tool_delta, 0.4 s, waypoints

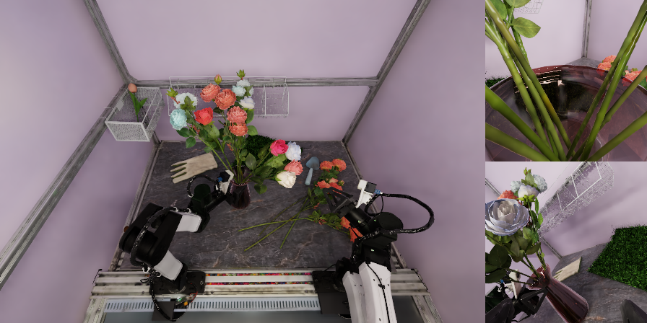R 303 609 361, -58 -7 81, 58 67 47, 86. L -20 709 466, 75 6 66, 67 -1 -75, 66. Camera 880, 0 78 63, 100 0 0

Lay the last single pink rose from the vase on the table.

R514421521546504453495 L500499500500501500497
